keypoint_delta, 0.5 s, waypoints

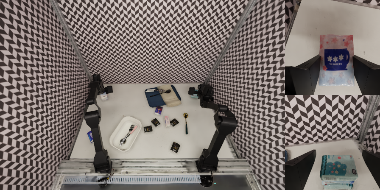R 474 754 675, 17 35 92, 98 1 -18, 79. L -363 802 680, -11 87 48, 98 1 21, 43. Camera 878, -1 78 63, 100 1 0

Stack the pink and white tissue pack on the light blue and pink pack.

R500500500496499501504500499 L499502500526501506473501494
